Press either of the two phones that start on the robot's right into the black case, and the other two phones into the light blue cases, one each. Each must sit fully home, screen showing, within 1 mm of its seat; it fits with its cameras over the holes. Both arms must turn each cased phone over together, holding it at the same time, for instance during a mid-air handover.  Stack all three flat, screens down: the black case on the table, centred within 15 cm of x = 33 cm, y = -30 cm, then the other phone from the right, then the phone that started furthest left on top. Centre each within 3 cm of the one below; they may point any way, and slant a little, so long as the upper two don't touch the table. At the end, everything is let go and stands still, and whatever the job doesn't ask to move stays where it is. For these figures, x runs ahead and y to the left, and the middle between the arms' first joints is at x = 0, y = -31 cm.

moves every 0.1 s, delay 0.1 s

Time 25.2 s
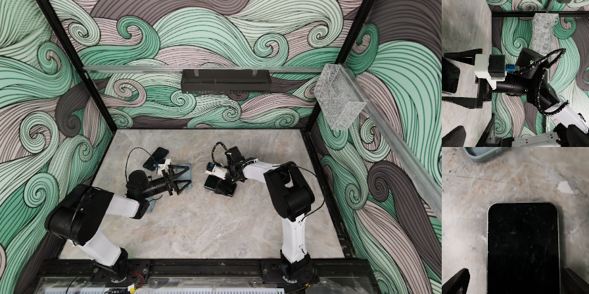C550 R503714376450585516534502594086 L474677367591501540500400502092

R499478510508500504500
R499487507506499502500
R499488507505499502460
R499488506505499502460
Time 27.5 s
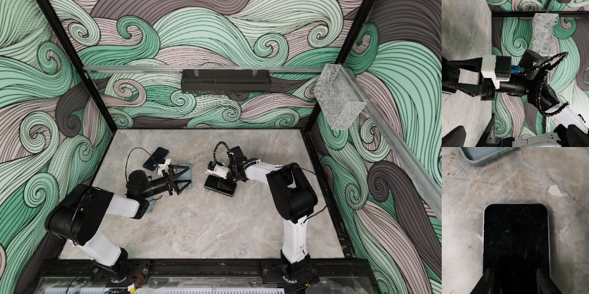C550 R503715379450584519533499594040 L474677367591501540500400502093

R499515499497500499500
R499512500497500499500
R499512499497500499500
R500512499497500499500
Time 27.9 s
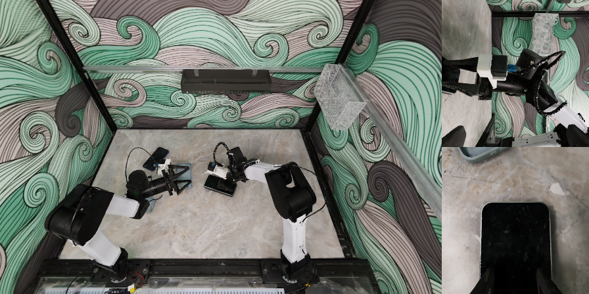C550 R503716379450584519533499594040 L474677367591501540500400502093

R500512499497500499500
R500510499497500499500
R500508499
R501508498
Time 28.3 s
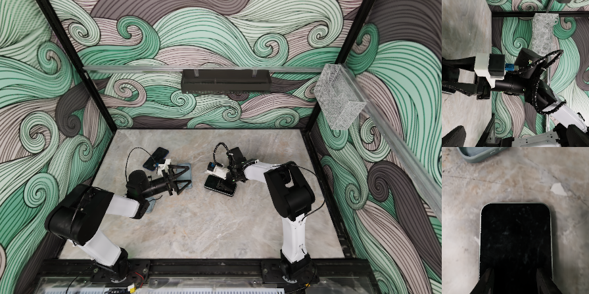C550 R502717380449584518533500594040 L474677367591501540500400502093

R502507497
R503507496498501498500
R503506496
R503503497
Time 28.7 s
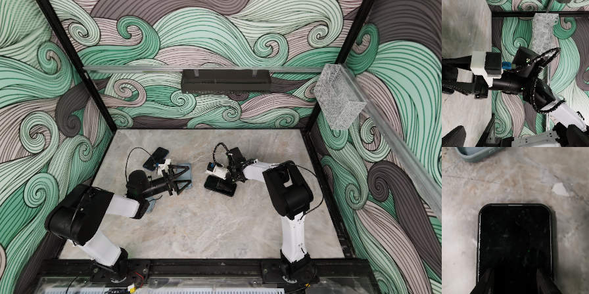C550 R502718380449584517533501594040 L474677367591501540500400502093

R503503497
R503503497
R503503497
R503503497
R503503497
R504503497
R504503497
R504503497
R503503497
R503487497501500500500
R503472497504500501500
R503467498505500502500
R500468499505500503500
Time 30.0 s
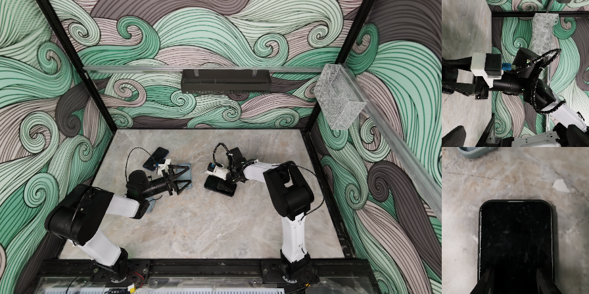C550 R504718377452586516534501594040 L474677367591501540500400502093

R495470505507499505500
R493474507506499505500
R492475507506499505500
R492474508506499506500
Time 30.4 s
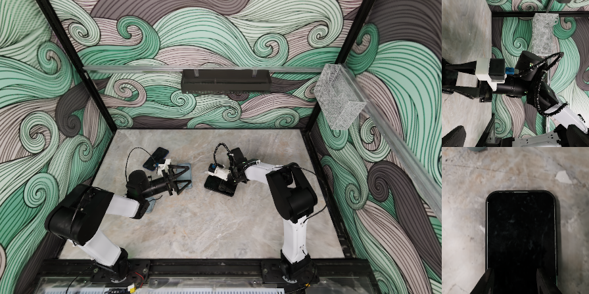C550 R505717377453587516534501594040 L474677367591501540500400502093

R491473509507499506500
R499477506507499506540
R507485502507499506540
R507493500505499505534
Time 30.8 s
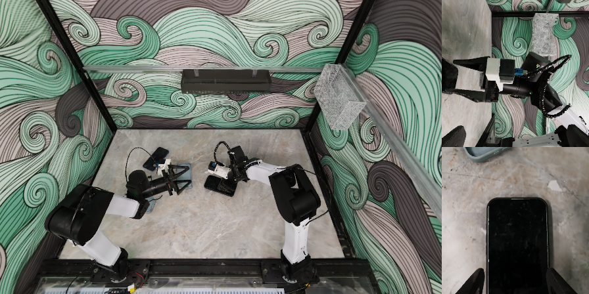C550 R505711378450584521535497594079 L474677367591501540500400502093

R505499500502498503513
R498511503499497502507
R496524503496497500500
R496528503496497500500
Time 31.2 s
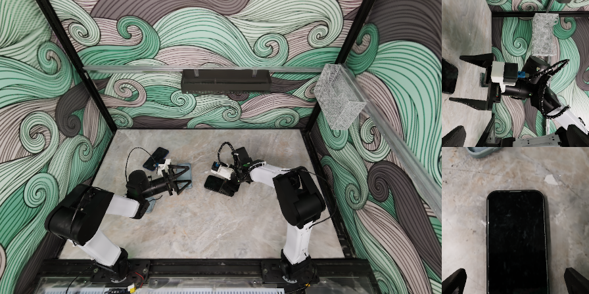C550 R507713377450584521535498593092 L474677367591501540500400502093

R497528503495497499500
R496515505499497501500
R495505507501497502500
R495502508501498502500
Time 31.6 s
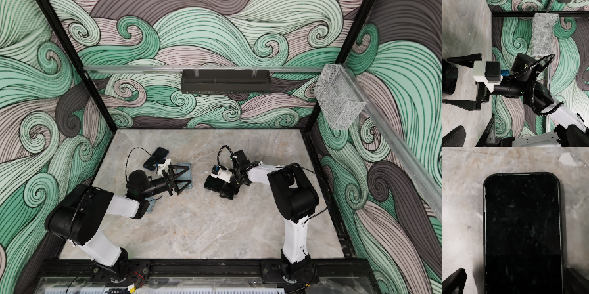C550 R508719375452586516535502594092 L474677367591501540500400502093

R495503507501498502500
R495503507501498502500
R495504506501498502500
R496503505501498502463
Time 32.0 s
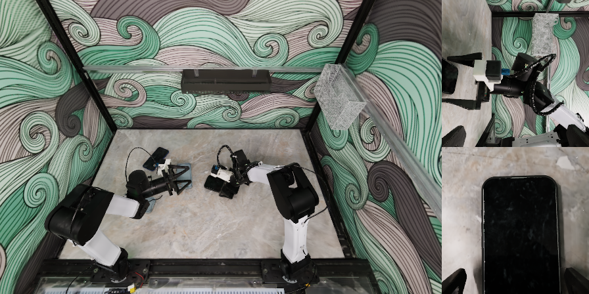C550 R507719376452586516535502594092 L474677367591501540500400502093

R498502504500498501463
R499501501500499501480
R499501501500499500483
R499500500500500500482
